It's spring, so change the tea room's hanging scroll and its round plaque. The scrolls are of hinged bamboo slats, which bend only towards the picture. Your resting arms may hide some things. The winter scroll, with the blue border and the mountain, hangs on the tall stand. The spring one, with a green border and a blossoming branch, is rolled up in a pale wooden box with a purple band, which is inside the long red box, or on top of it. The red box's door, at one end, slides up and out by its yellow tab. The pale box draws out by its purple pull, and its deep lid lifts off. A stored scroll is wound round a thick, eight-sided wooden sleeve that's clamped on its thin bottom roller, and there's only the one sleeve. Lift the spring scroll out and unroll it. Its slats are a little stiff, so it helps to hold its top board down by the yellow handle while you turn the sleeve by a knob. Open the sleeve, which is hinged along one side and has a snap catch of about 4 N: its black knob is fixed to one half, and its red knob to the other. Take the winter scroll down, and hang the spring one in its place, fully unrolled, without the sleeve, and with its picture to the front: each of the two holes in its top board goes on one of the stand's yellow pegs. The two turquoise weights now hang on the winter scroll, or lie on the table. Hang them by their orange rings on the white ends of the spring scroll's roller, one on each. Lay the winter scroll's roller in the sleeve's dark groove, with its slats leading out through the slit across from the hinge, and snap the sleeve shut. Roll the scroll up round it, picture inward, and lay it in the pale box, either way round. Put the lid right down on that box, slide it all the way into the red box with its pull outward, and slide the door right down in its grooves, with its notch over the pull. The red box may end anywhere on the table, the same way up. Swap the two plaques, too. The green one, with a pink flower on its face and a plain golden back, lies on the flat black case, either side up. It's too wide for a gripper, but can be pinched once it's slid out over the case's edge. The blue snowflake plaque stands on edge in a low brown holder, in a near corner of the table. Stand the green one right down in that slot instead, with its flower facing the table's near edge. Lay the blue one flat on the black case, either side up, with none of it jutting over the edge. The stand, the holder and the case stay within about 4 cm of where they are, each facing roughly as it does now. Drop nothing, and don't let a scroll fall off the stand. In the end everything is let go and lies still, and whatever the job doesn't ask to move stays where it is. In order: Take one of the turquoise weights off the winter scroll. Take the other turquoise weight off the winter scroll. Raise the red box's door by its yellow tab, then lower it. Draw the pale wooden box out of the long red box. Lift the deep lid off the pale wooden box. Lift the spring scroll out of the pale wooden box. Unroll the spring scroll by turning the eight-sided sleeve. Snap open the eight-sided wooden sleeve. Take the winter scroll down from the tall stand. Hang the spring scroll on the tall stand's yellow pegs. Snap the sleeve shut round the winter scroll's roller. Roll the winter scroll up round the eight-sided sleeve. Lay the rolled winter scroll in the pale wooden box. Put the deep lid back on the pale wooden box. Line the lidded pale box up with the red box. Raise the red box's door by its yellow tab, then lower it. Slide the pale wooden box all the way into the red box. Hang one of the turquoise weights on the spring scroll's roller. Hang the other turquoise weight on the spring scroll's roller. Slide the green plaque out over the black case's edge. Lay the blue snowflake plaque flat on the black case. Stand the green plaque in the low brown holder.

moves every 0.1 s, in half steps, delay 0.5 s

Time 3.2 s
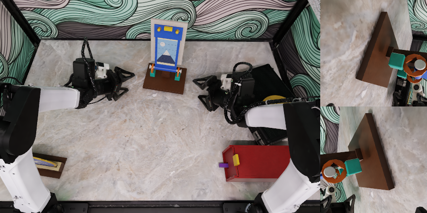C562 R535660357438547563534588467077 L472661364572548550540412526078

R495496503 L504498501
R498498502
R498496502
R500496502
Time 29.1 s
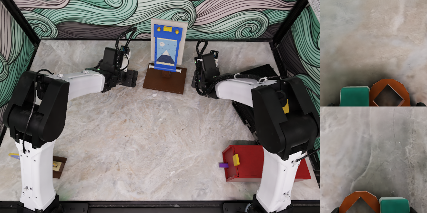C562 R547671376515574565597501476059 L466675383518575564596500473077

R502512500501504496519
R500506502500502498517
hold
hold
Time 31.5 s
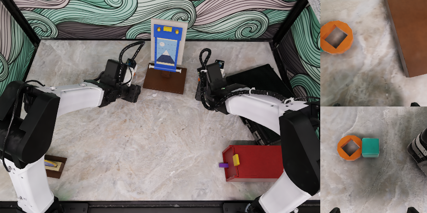C562 R548662353515579560598498478062 L474673360528578556591498458067

R513486407479492502491 L565440471525528481493
R515488401477490501491 L566440469525528481493
R519486388475490503495 L570442458523532480500
R516488403479492502500 L564442468522528482500
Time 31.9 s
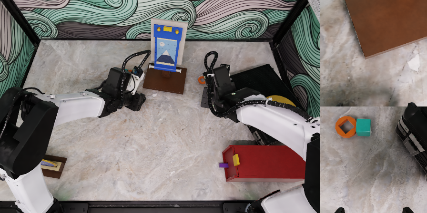C562 R550656342512582556598499481054 L481672351537576553584496446061

R516492403477490501492 L562444466523528480494
R516496395473490501492 L565444463523528480494
R520492384471490500495 L571446452521532480500
R517494401477492501500 L563444464521528480500
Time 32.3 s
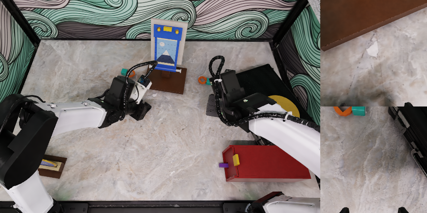C562 R551651331509585552599499484045 L488671343547574549577494436055

R519494400475492501500 L563444464521528480494
R520496396473492501500 L564444460521528478494
R520490386471490500500 L572446448521534478500
R516492403477492501500 L564446460521528480500
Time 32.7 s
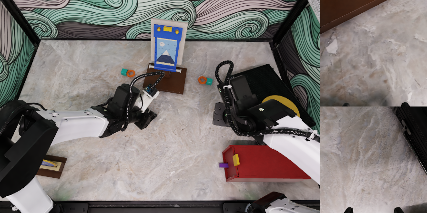C562 R553647322507587548599499487038 L494671335554571545569493428050

R518488404475492501500 L562444460519528477495
R519482402475494501500 L564442456519528477495
R518472393475492503500 L571444443519532475500
R515476411481494504500 L562446458519528477500
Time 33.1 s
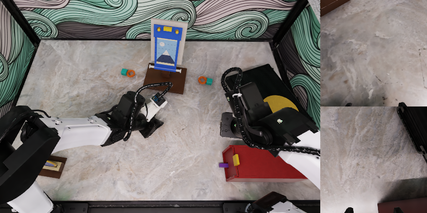C562 R555642309504591542600499491037 L502670325563568537557492418044

R513474419479494504500 L560446455519528477500
R508474422475494501500 L563446452519530477500
R504464423475492503500 L572448438517534475500
R505476436479494502500 L576450428517538475500
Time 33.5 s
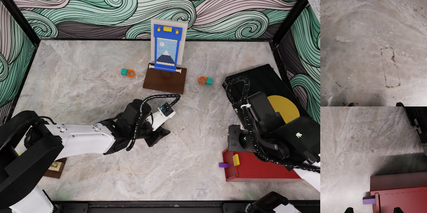C562 R556639298503594535600499495037 L509669316569566530546492411040

R508492451484498501500 L574454430516536475500
R510504461485498501500 L567460434515534477500
R506504471489500502500 L555466452512526480500
R505502475491498502500 L547472461510524482500
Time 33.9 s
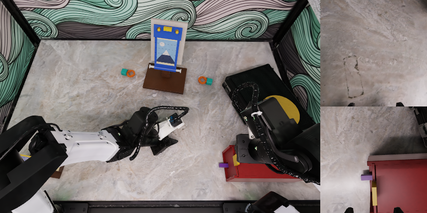C562 R557633290500596529600500499037 L516668307575562522533493406040

R505502478493498503500 L545472469510520482500
R506502483 L547468471510520482500
R502502488 L546464475510520480500
R502502492 L545460481510518480500
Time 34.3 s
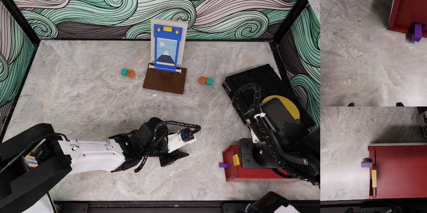C562 R557631286500597525600500500037 L525666296581557512517495402040

R500502498 L540462486510514480500
R502502500 L538464485510514482500
L538464485510514482500
L538464485510514482500
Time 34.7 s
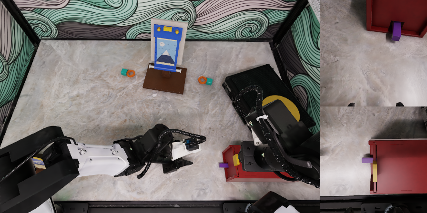C562 R557631284499597523600502500037 L527667291582557505510495401040

L537464487510512482500
L533464490510510482500
L529464496508508481500
L527464499508508483500
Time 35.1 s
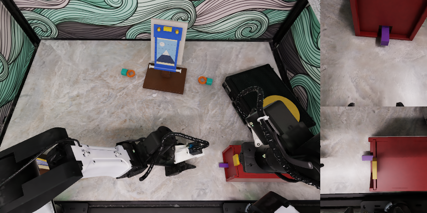C562 R557631284499598522600501500037 L529667288583556502505496400040

L526464501508506483500
L526466501508506483500
L524466501508506483500
L522470501507506485500
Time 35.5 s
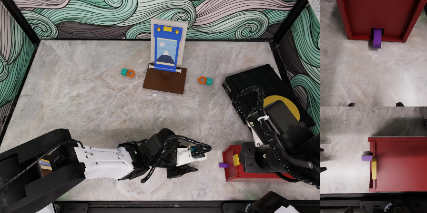C562 R557631284499598522600501501037 L531667286584555501503497400040

L516476501504504489500
L510486500503502495500
L504494501
hold
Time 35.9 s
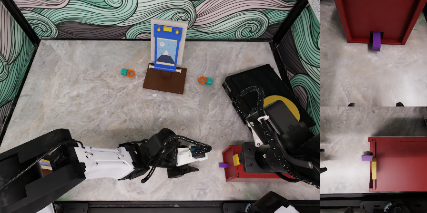C562 R557631284499598522600501501037 L532665286585553500502498400040

hold
hold
R498530508
R497556516
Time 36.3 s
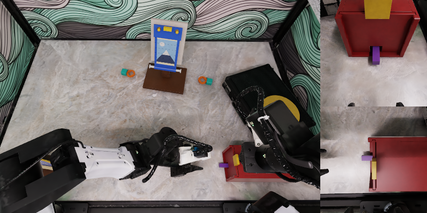C562 R557631284499598522600501501037 L534662286587548500500500400040

R498572518
R495562523508500502500
R493546525511498504500
R491524525511498504500
R491518525511498504500
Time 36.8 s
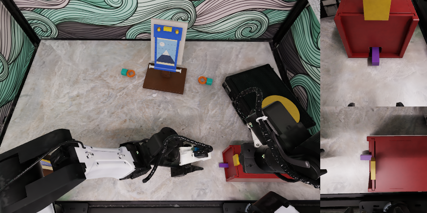C562 R558634283500598520600500500037 L534662286587548500500500400040

R491516523509498504500
R494522517505498503500
R495518515505500503500
R493510515505500503500
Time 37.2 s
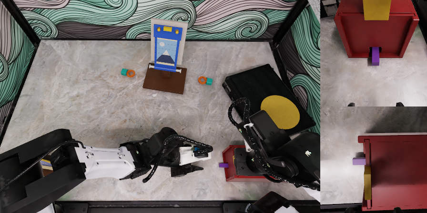C562 R559646284502598518600499500037 L534662286587549500500500400040

R493508513
R493510513
R496516511
R496516511
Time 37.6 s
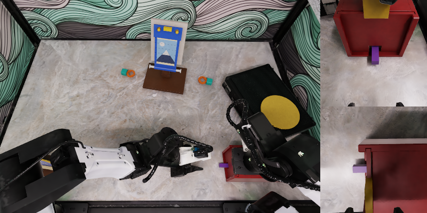C562 R559650285501598520600499500037 L534662286587549499500500400040

R494508511
R494502511
R494498509
R494500507
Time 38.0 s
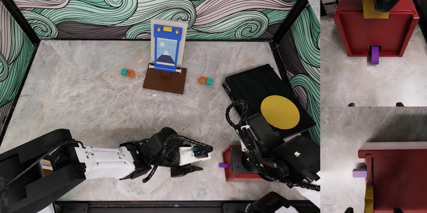C562 R558652286500598521600500500037 L534662286587549499500500400040

R495500505
R495500505
R495500503502498500462
R495500503502498500462
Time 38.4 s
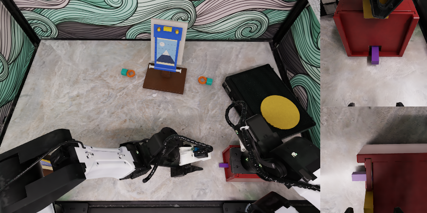C562 R558653287500598522600500500037 L534662286587549499500500400040

R498500502500498500485
R504500501500500498493
R502500500500500498493
R502500500500500498493
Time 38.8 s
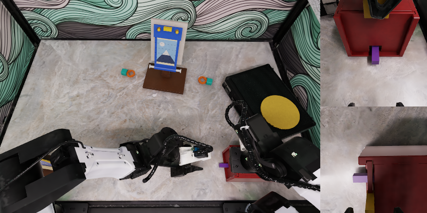C562 R558653287500597523600500500015 L534663286587549500500500400040

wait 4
R502474498
R503450496
R500424500 L523508499501500496500
R500410502 L547516500499500494500
R501410496 L566528499500500492500
R501414496 L567540494498500491500
R501440494 L544532495497498493500
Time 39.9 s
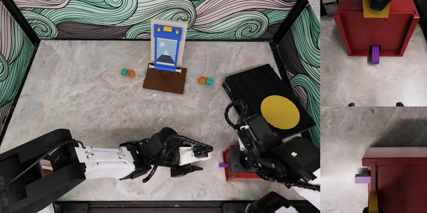C562 R558651288499597522600501500007 L534663286587549500500500400040

R501466494 L540526496497498493500
R501484494 L539518500498498491500
R498486498 L543518499498498491500
R498486498 L529520496
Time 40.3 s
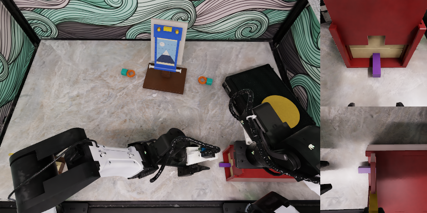C562 R558639288500598522600500500007 L543665287589547499499501400040

R500488498 L522522494
R500494498 L519518496
R500496500 L521520496
L515522495
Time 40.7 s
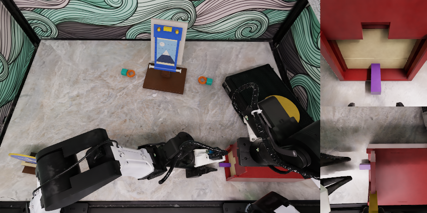C562 R558636288500598522600500500007 L549668287590543500499501400040

L513524495
L513524495
L517526495
L513524495
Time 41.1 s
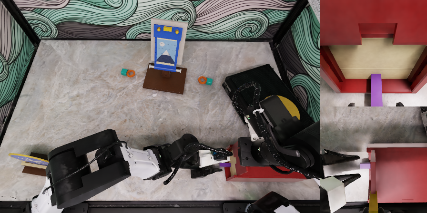C562 R558634288500597522600500500007 L552669287591542500499501400040

L507524495
L501522494
L499520494
L499520494
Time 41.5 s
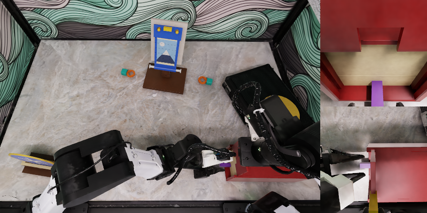C562 R558634288500597522600500500007 L554670287591542500499501400040

L499522494
L499518494
L501510496498500502460
L502500498500500500460
L502496500500500498484
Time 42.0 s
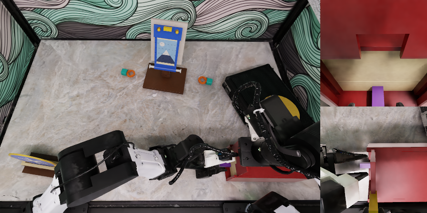C562 R558634288500597522600500500007 L556670287591542500500501400040

L502496500500500498488
L502498500500500498488
L502498500500500498488
hold
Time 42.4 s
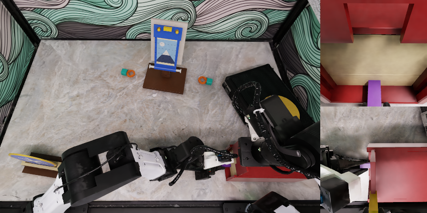C562 R558634288500597522600500500007 L555673286590543500500500400014

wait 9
R498500500500500502506 L484494499500500500506
L467490499
L439490497
L413490496
L427490495
L425490497
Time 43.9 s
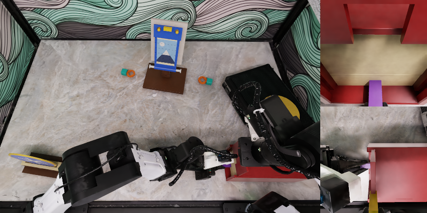C562 R558634288500597522600500501007 L556673286590543500500500400012

L421490498
L429490497
L423492498
L418492499
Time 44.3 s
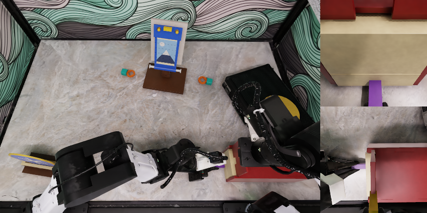C562 R557634287499598522600500501007 L547673285591542501501500400012

L429490497
L425492499
L419492497
L429492497
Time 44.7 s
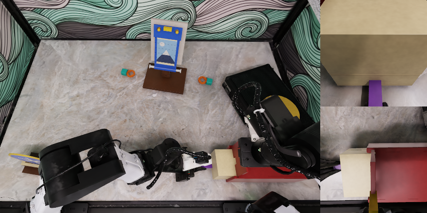C562 R557634287499598522600501501007 L539673285591542501501500400012

L423494498
L419496497
L429496497
L423494496
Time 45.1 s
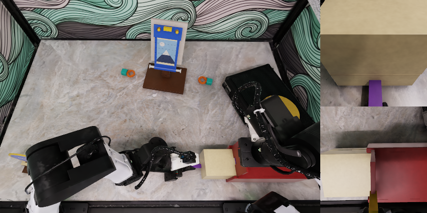C562 R557634287499598522600501501007 L527673285591542501501500400012

L419496497
L427496495
L425496497
L421498498502504500500
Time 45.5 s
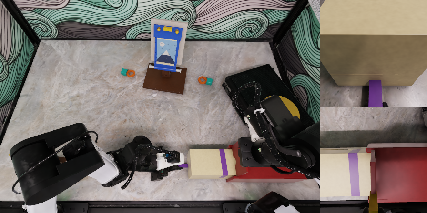C562 R557634287499598522600501501007 L516673286591542501501500400012

L431498496
L440498496502504502500
L448500495503502505500
R500526502 L457500493
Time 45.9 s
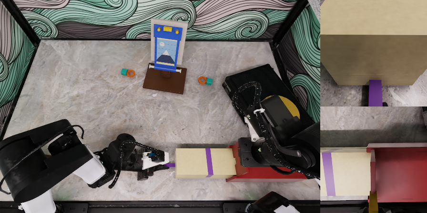C562 R557634287499598522600501501007 L507673286591542500501499400012

R499552504 L470500488
R500572500 L482500486499506504500
R500572502 L484500487499506504500
R500560502 L484500487498506502500
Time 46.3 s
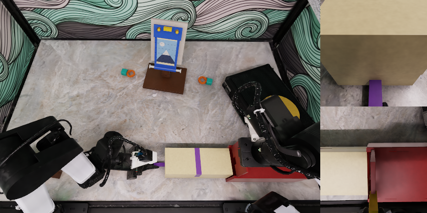C562 R557634287499598522600501501007 L498674287591542501501501400012

R500540502 L484502487498506502500
R500534502 L487502485498504502524
R500532502 L493500486498504502524
R502536500 L496502491498504502514
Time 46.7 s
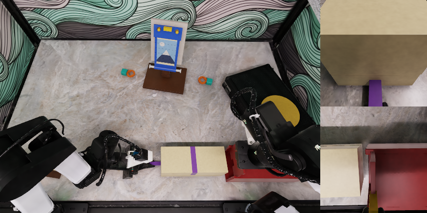C562 R558642287499598521600501501007 L496674287590543502502501400012

R502532500 L497506495
R500530500 L498508498
R500528500 L500506500
R502530500
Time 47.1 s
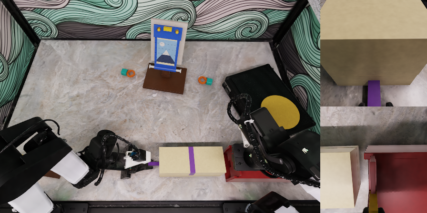C562 R557647287499598522600501501007 L494673287590543501500501400028

R502526500
R502520500
R502514500
R502512498500500498523
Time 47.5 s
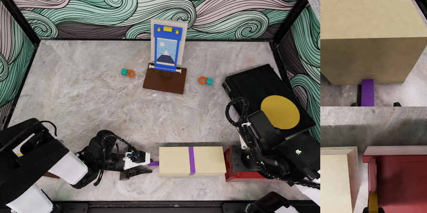C562 R557650287499598522600501501007 L494673285590544499498500400035

R502512498500500498523
R502512498498500498514
R505512495
R505508495
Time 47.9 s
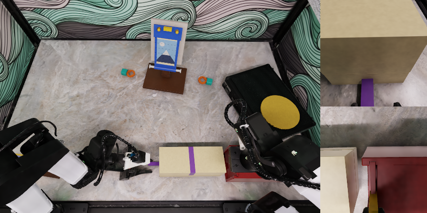C562 R557652287499598522600501501007 L494673285590544499498500400035

R503506496
R503504496
hold
hold
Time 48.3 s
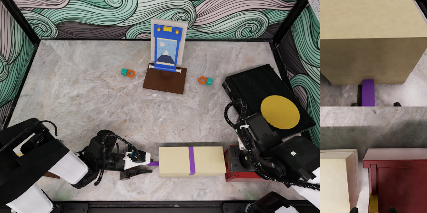C562 R557653288498597523600502501029 L494673286590544499498500400035

hold
hold
R497472493500494500500 L479488494502498502500
R492444488500490500500 L461476484501498504500
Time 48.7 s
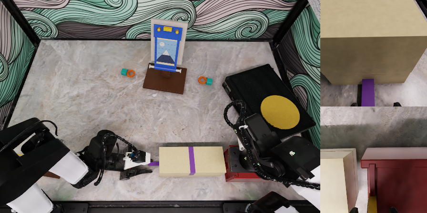C562 R558654288499598522600501501029 L494673286590544499499500400035

R477438495502476500512 L451462508501500516500
R463444502504466503512 L454458535500502529500
R465466503502466500507 L464476537495504534500
R463474500500464500510 L459494528489506543500
R459474502500460502509 L449510520481506549500
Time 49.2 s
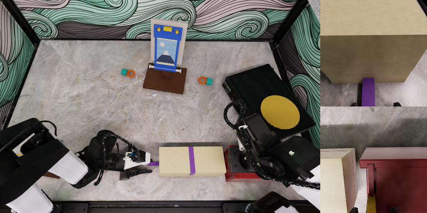C562 R558653287500598521600500501029 L493673285590544500500500400035

R461474502501464504505 L451506520484506546500
R459474502503464507510 L457488530491506543500
R455472501503462507510 L459488530489506543500
R453472500503462507505 L462488535489504543500
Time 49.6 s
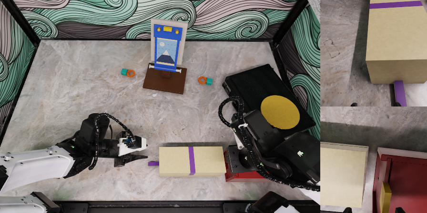C562 R553646287496597523599500517045 L489662296585552505502506400035

R453474502503462507500 L467484542489504541500
R454476503502462509500 L471482543489504541500
R454476503502462509500 L474478548489502541500
R460478504502470509500 L475486530489502532500
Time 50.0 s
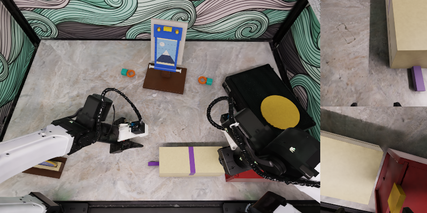C562 R548645287494598521594498533058 L485658306574567504501504400035

R452478504502462509500 L475500503489502524500
R444478505502456509500 L474512480488502516500
R433480506504446511500 L478512477490502510500
R429482506504444511500 L485506485495504505500
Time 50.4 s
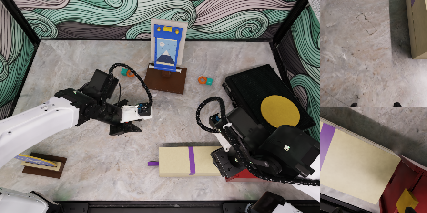C562 R544643287491598519587498549058 L485652318561579504501504400035

R427486505504442511500 L488504487495504503500
R425488505504440511500 L490502490
R426494503503440513524 L491502492
R428496503503440513524 L495500495
